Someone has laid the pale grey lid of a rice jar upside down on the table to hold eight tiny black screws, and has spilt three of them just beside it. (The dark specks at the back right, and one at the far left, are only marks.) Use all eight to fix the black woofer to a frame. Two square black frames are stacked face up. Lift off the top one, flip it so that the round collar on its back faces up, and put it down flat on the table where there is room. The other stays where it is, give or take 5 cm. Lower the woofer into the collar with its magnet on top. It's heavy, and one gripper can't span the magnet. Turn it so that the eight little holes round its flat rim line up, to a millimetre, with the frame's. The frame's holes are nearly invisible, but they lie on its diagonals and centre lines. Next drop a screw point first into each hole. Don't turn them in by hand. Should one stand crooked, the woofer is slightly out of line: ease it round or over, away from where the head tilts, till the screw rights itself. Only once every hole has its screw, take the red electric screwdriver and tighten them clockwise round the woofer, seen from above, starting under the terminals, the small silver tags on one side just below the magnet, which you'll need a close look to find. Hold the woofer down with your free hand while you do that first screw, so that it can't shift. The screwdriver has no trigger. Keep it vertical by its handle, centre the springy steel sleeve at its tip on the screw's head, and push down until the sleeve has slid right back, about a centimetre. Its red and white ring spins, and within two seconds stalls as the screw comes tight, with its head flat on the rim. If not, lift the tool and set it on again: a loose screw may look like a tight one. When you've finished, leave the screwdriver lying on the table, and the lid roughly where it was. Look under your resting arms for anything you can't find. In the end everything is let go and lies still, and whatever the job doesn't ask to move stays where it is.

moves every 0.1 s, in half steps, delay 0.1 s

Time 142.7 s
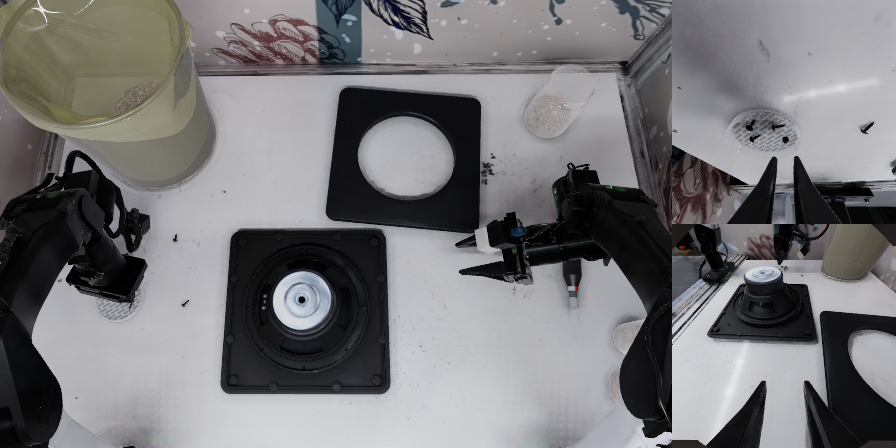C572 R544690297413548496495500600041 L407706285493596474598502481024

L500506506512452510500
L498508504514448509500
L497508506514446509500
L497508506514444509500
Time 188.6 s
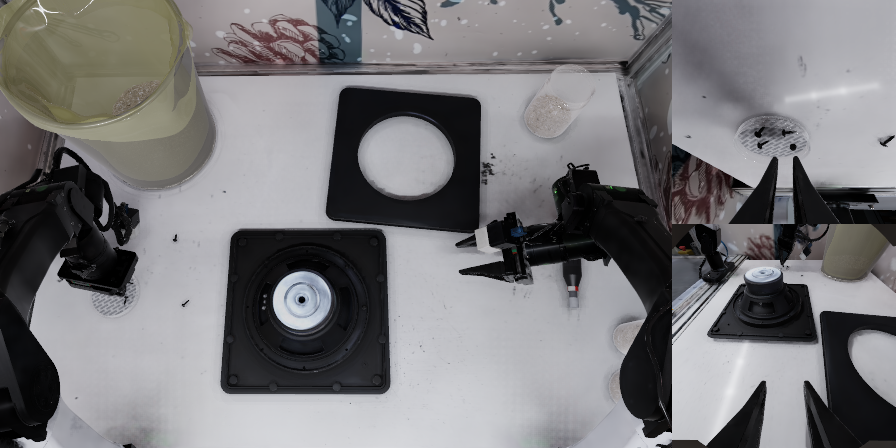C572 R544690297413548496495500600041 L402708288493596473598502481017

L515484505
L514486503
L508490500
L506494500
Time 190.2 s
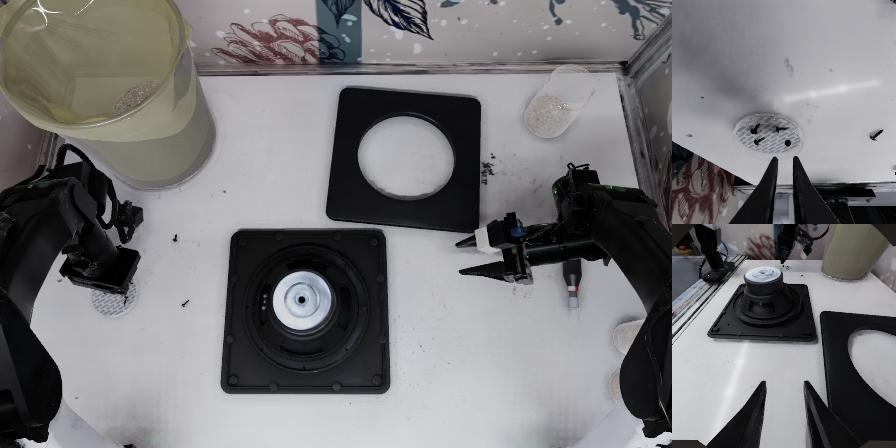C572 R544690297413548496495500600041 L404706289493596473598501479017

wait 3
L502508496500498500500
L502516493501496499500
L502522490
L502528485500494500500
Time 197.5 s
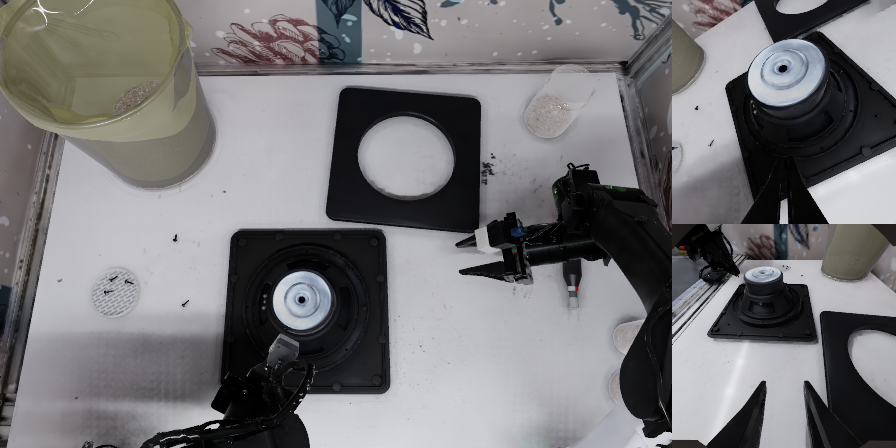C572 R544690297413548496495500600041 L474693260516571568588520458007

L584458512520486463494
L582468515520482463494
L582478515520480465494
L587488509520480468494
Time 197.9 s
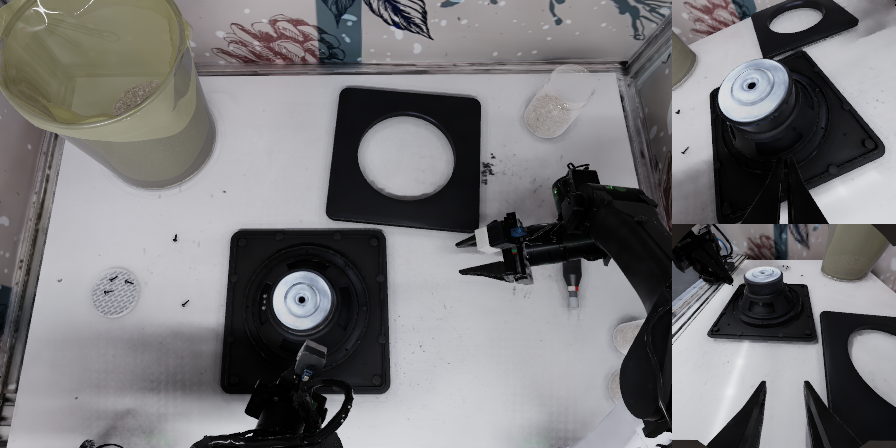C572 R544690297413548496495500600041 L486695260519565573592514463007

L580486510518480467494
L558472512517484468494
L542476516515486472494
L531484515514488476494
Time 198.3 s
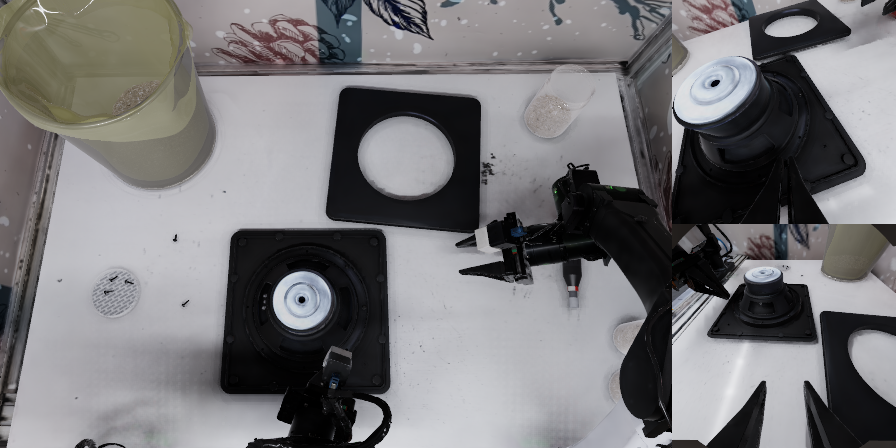C572 R544690297413548496495500600041 L494698259519561577595509469007

L528494512512490481494
L526494511512492483494
L524490511512494483494
L522488509511494485494
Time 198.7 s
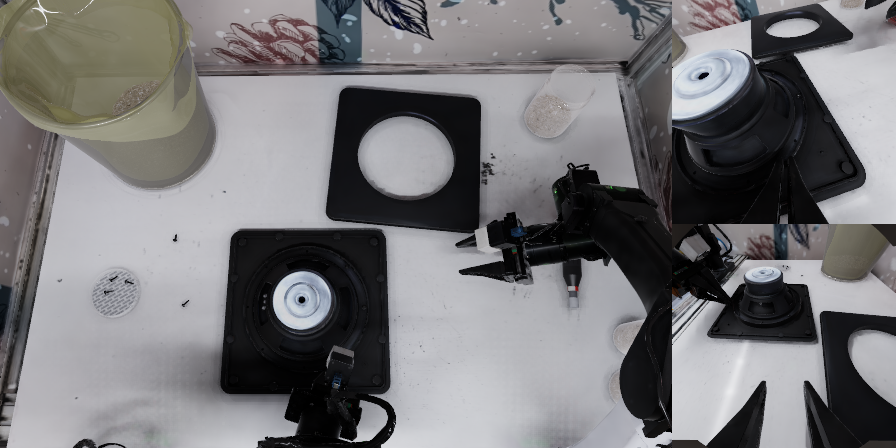C572 R544690297413548496495500600041 L496701260519560578596507472007

L519488509511494485494
L517492509510494488494
L515490508510496488494
L512486508510496491494
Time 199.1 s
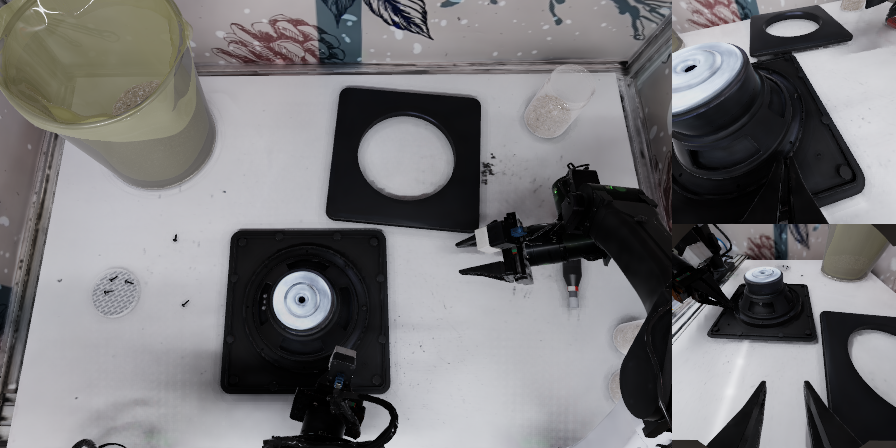C572 R544690297413548496495500600041 L497703260519559579596505473007

L511482506510496491494
L507482507509496492494
L507482507509496492494
L507480507509496492494
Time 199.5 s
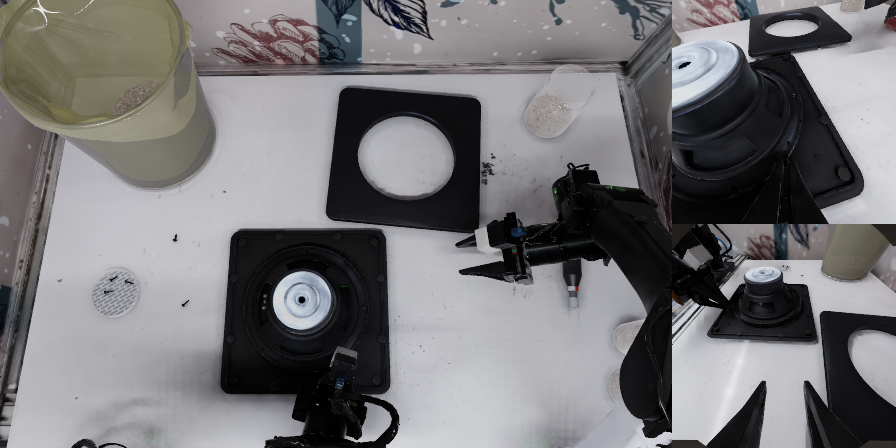C572 R544690297413548496495500600041 L498704260520558579596504473007

L507482507509496492494
L505484506507498493494
L504488504504498496494
L503492503
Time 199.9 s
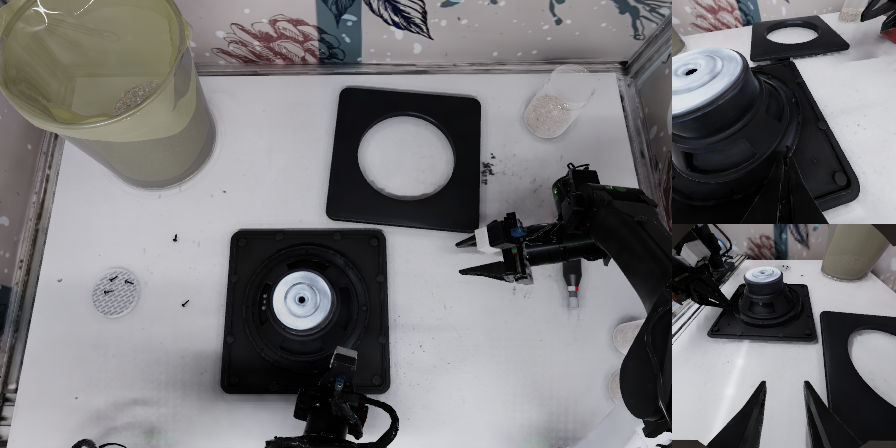C572 R544690297413548496495500600041 L499702261520555581597502474007

L501496501
hold
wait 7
L507496507
L511496512
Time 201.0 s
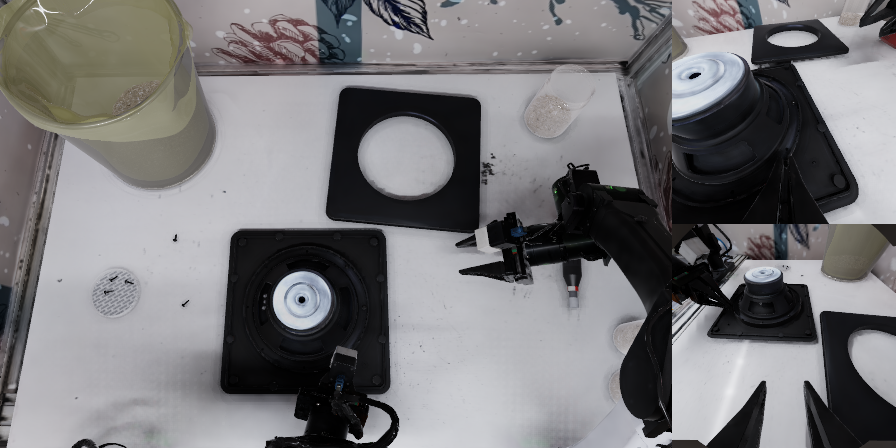C572 R544690297413548496495500600041 L499701261520554581597502475007

L509498513
L508502514
L505508517
L505508517
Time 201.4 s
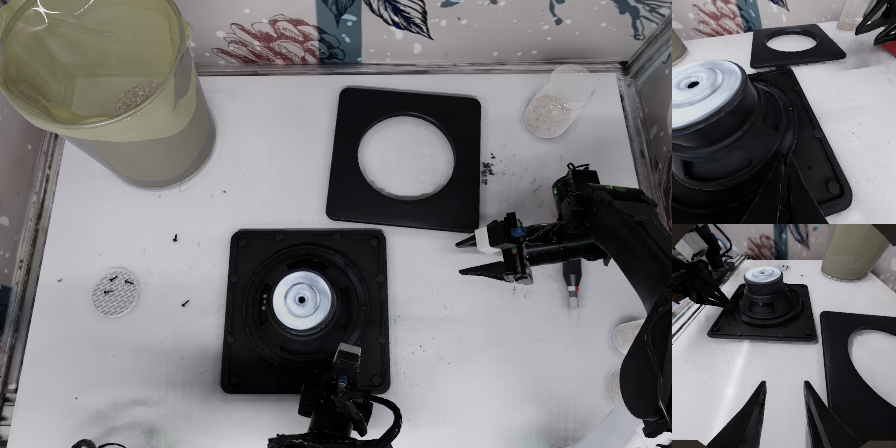C572 R544690297413548496495500600041 L500700263520554582597501476007

L505514514
L504522510
L503522506
L500520503
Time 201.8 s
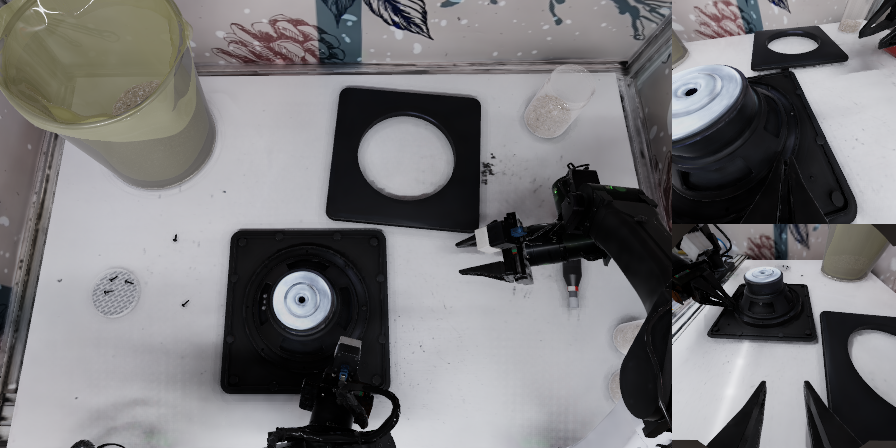C572 R544690297413548496495500600041 L501700265520553582597501476007

L499518501
L497518500
L496520501
L494520500
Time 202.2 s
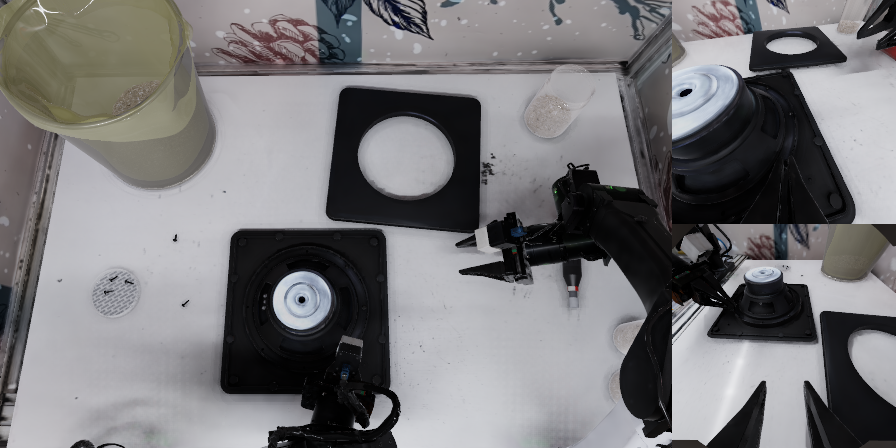C572 R544690297413548496495500600041 L501700265521553582597500475007

L494518500
L496512498
L497506500
hold
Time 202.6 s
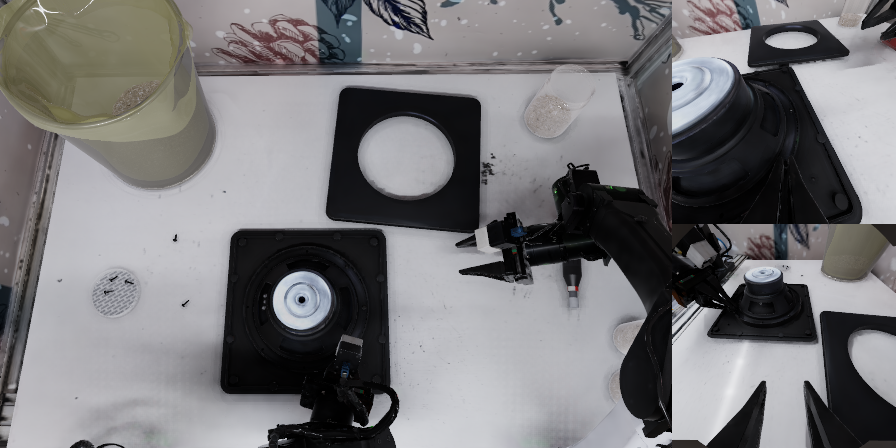C572 R544690298413548496495500600041 L501702265521555581597501474007

hold
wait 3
L500502500
L499504499
L500508500500500503494
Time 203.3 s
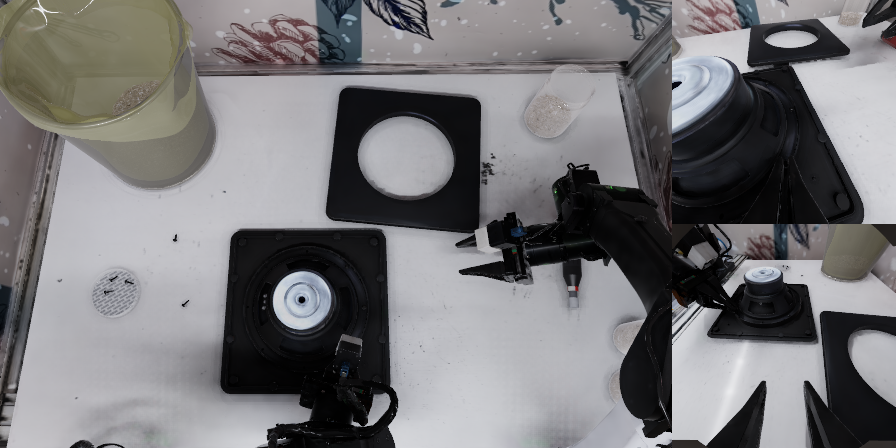C572 R544690298413548496495500600041 L501703265521555581597502474007

L499510501
L500512500501500504494
L501510501
L500508500
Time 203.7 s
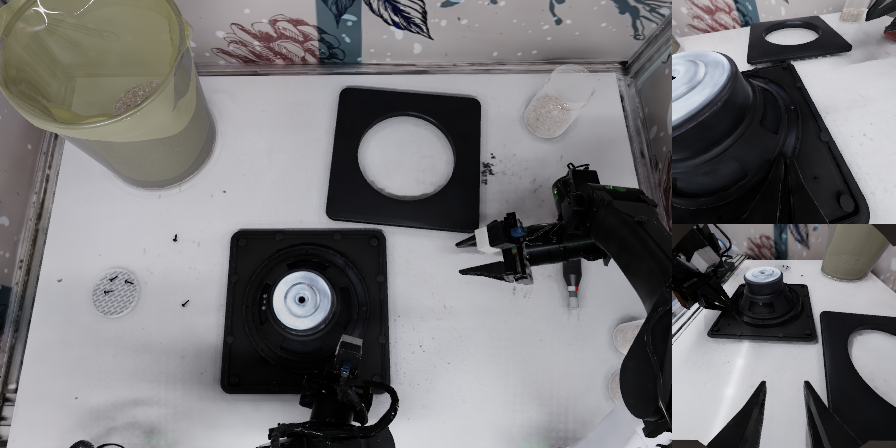C572 R544690298413548496495500600041 L501704265520555581597503474007

L500504500
hold
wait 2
L500502500500500503514
L500502500499500501509
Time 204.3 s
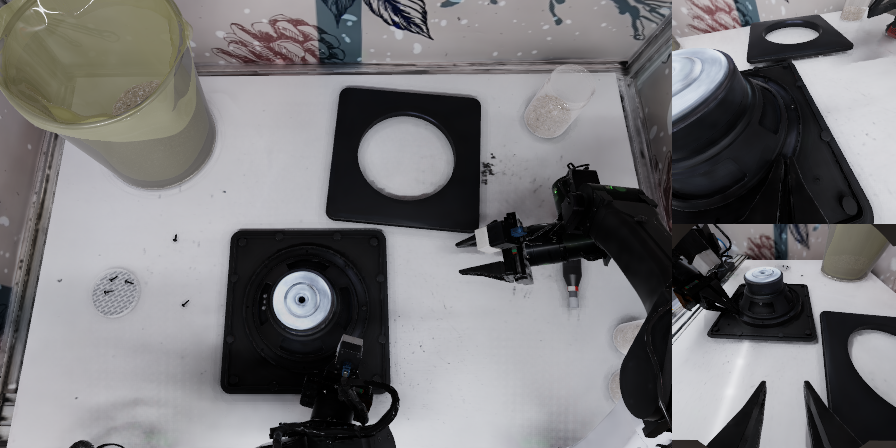C572 R544690298413548496495500600041 L501705265520555581597503474008

L500500500499500501506
hold
hold
hold
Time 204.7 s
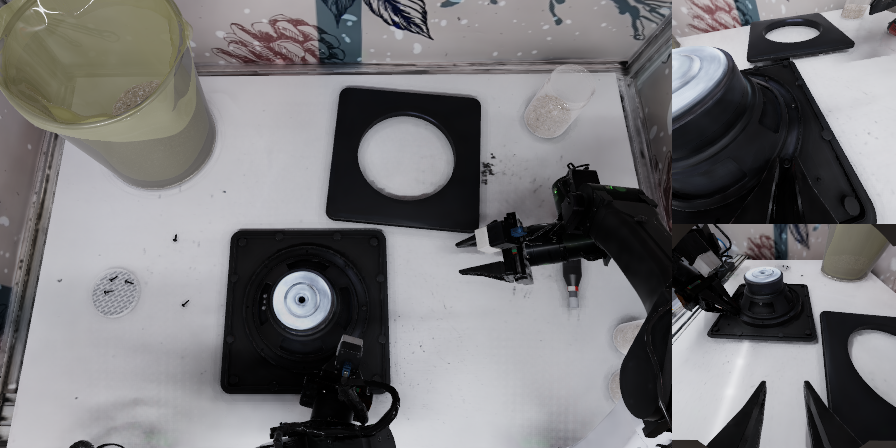C572 R544690298413548496495500600041 L500705265519555581597504474016

L503496500
L503496500
L506494500
L506494500
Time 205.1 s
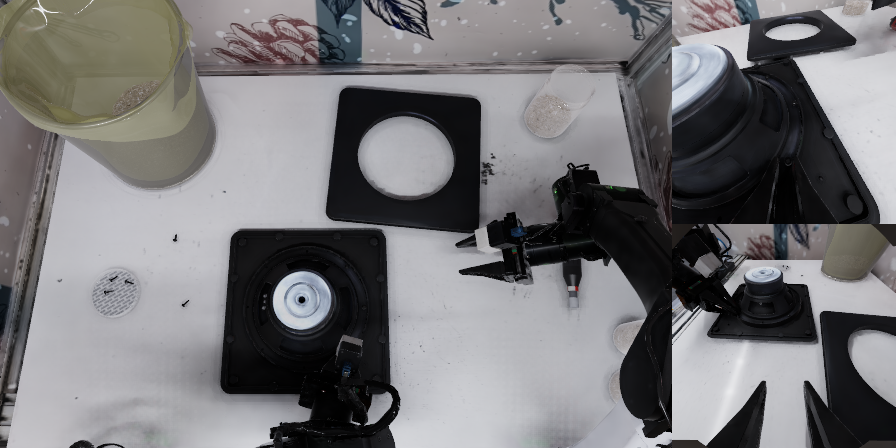C572 R544690298413548496495500600041 L500706265519556581596505474016

L504494502
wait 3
L496488498
L492478494
L489450494498500489500
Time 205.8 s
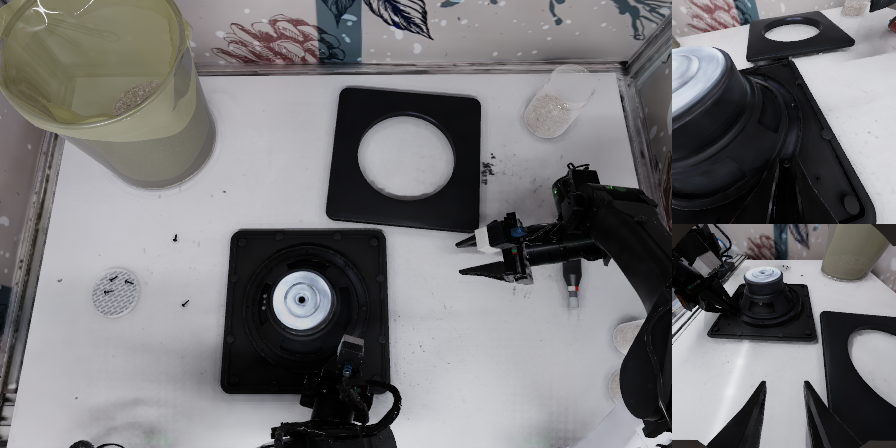C572 R544690298413548496495500600041 L500705265519556581596505474016

L488430492492498480500
L479414495487498468500
L466414496482496465500
L446424501477494464500
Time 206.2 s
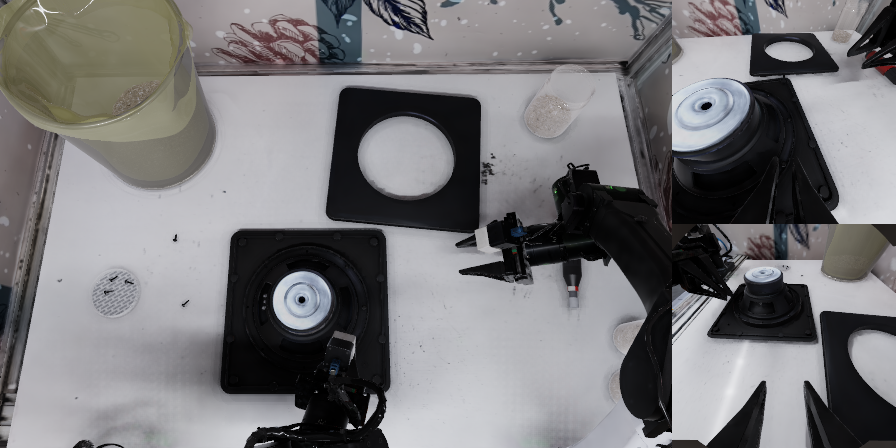C572 R544690298413548496495500600041 L499688265528554579596486475016

L431438501474492466500
L415470505474488475500
L411496506474486483500
L418518502475486491500
